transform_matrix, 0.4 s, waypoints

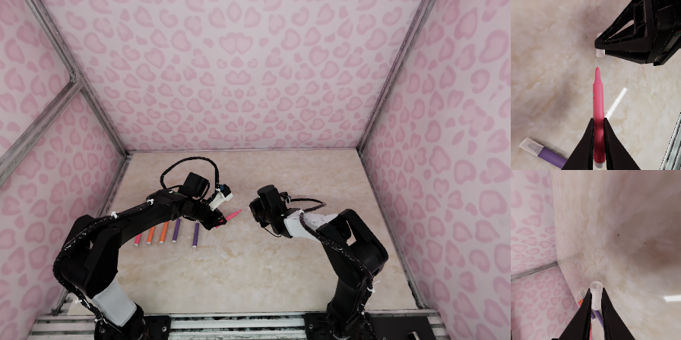R 383 -53 70, 61 44 -66, -55 -38 -75, 14. L 318 58 90, 15 -55 -82, -75 -60 27, 14. Camera -114 -58 881, 64 0 -77, -2 -100 -1
right matrix: 0.576 -0.547 0.608 0.383 -0.818 -0.375 0.436 -0.053 -0.010 -0.748 -0.663 0.070; gripper: 0.014
left matrix: 0.644 -0.751 0.147 0.318 -0.580 -0.604 -0.546 0.058 0.499 0.266 -0.824 0.090; gripper: 0.014

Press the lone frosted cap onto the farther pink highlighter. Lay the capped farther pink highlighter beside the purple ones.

right matrix: 0.563 -0.496 0.661 0.390 -0.827 -0.332 0.454 -0.049 -0.006 -0.802 -0.597 0.099; gripper: 0.000
left matrix: 0.622 -0.766 0.160 0.323 -0.571 -0.584 -0.576 0.053 0.535 0.267 -0.801 0.103; gripper: 0.000
